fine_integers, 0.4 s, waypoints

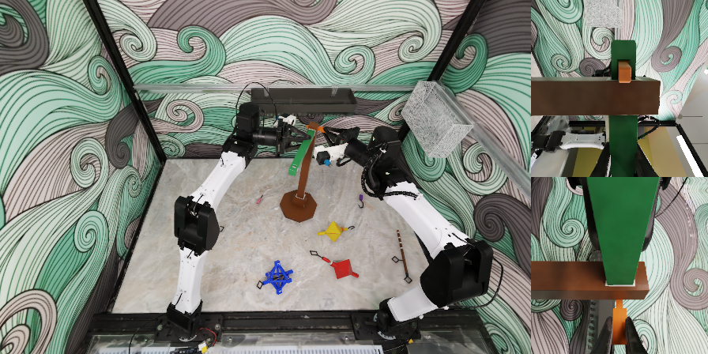R 463 -124 402, 79 62 -1, 1 1 100, 11. L 419 -55 403, -16 -99 1, 2 0 100, 20. Camera -135 75 876, 65 -1 -76, -1 -100 1
46278,-12375,40197,8176,16900,16718,1122,41912,-5524,40254,15618,-1126,-1395,1983

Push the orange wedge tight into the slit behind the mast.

46200,-12325,40196,8137,16941,16765,4574,41930,-5533,40058,15628,-1096,-1451,6153
